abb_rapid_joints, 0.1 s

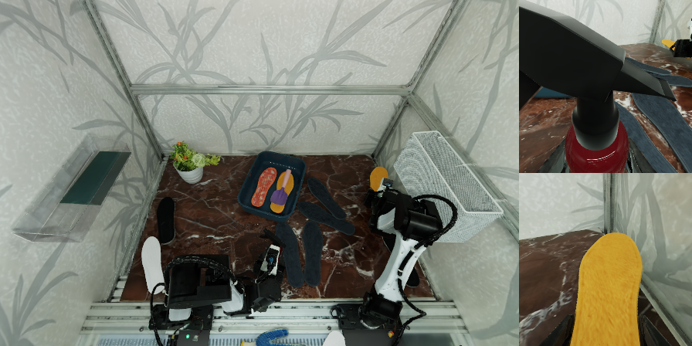R joints -21 127 49 61 0 -1, 486 -487 39, 90 -33 -30, -34 -94 0, 57. L joints -82 107 24 64 -63 -17, 188 -5 89, 93 -33 -19, -33 -94 -1, 45. Camera -115 52 889, 64 0 -77, 0 -100 0
T_ROB_R: MoveAbsJ [-20.5,127.3,49.1,60.6,-0.1,-0.7], vmax, fine, tool0;
T_ROB_R: g_MoveTo 56.7;
T_ROB_L: MoveAbsJ [-81.5,106.9,23.9,63.6,-62.8,-16.6], vmax, fine, tool0;
T_ROB_L: g_MoveTo 45.2;

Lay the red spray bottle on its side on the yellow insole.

T_ROB_R: MoveAbsJ [-14.7,126.0,44.8,66.1,5.6,0.0], vmax, fine, tool0;
T_ROB_R: g_MoveTo 53.7;
T_ROB_L: g_MoveTo 41.6;
